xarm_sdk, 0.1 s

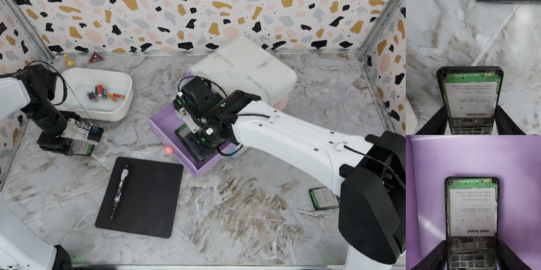R 321 16 100, 26 23 -94, 68 -74 0, 56. L 340 378 54, 0 0 -100, -100 10 0, 57. Camera 7 -5 697, 50 3 -87, 3 -100 -2
right.set_servo_cartesian([321.1, 16.0, 100.4, 179.8, -20.4, 42.7])
right.set_gripper_position(538)
left.set_servo_cartesian([340.0, 378.0, 54.5, -179.9, 0.0, -95.6])
left.set_gripper_position(540)

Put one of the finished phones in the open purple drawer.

right.set_servo_cartesian([321.2, 15.8, 100.1, 179.7, -20.3, 42.8])
right.set_gripper_position(659)
left.set_servo_cartesian([340.2, 378.0, 54.7, -180.0, -0.1, -95.6])
left.set_gripper_position(150)
